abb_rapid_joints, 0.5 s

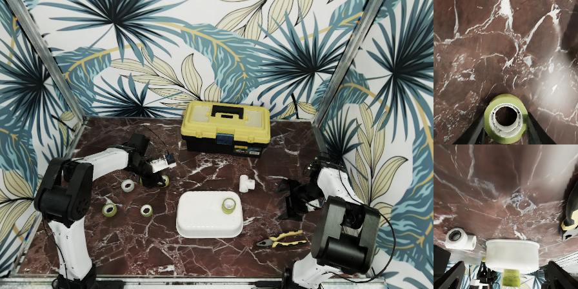R joints -19 90 58 -63 -30 71, 259 -300 86, 8 50 -86, -100 4 -7, 89. L joints -14 115 75 -34 22 50, 391 139 22, 14 -43 -89, -92 -38 4, 47. Camera -115 -58 883, 62 -2 -78, 0 -100 3
T_ROB_R: MoveAbsJ [-18.7,90.1,58.4,-62.7,-30.5,71.2], vmax, fine, tool0;
T_ROB_R: g_MoveTo 89.2;
T_ROB_L: MoveAbsJ [-14.3,114.8,74.6,-33.7,22.2,49.5], vmax, fine, tool0;
T_ROB_L: g_MoveTo 46.6;

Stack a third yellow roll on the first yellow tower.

T_ROB_R: g_MoveTo 90.0;
T_ROB_L: MoveAbsJ [-30.3,106.0,87.1,-51.9,16.4,35.1], vmax, fine, tool0;
T_ROB_L: g_MoveTo 35.9;
